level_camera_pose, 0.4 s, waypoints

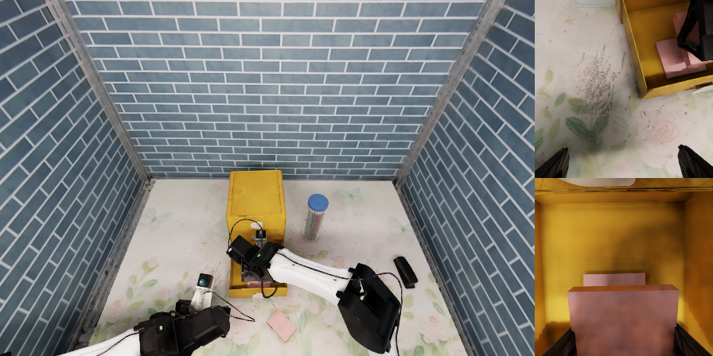R -19 813 354, -2 93 37, 100 0 3, 74. L -162 772 229, 10 77 63, 99 0 -16, 93. Camera 888, 0 73 68, 100 0 0
R495703338498593537600500503074 L459693307510577563599500484093

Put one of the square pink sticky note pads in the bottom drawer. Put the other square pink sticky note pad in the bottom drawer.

R493711340498592539600501502087 L460693307510577563599500484093
